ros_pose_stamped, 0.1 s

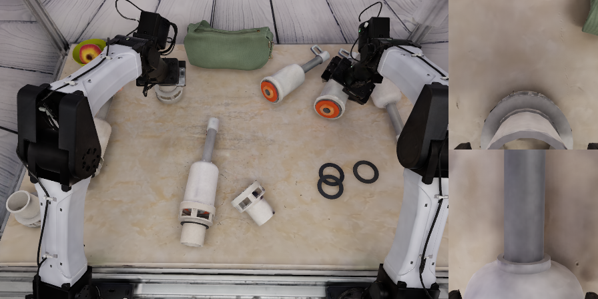R 555 -314 40, 40 7 -91, -48 -83 -28, 85. L 563 183 70, 51 -1 -86, 0 -100 2, 76. Camera 5 1 695, 47 2 -88, 1 -100 -1
right_pose: {position: {x: 0.5554, y: -0.3139, z: 0.0404}, orientation: {x: -0.939, y: 0.273, z: -0.185, w: 0.093}}
right_gripper: {position: 0.0851}
left_pose: {position: {x: 0.5632, y: 0.1832, z: 0.0702}, orientation: {x: 0.965, y: 0.002, z: 0.262, w: 0.008}}
left_gripper: {position: 0.0764}

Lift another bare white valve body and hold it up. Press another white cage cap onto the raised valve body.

right_pose: {position: {x: 0.5524, y: -0.3127, z: 0.0385}, orientation: {x: -0.941, y: 0.273, z: -0.178, w: 0.092}}
right_gripper: {position: 0.0825}
left_pose: {position: {x: 0.5635, y: 0.1833, z: 0.0642}, orientation: {x: 0.966, y: 0.001, z: 0.259, w: 0.006}}
left_gripper: {position: 0.0725}
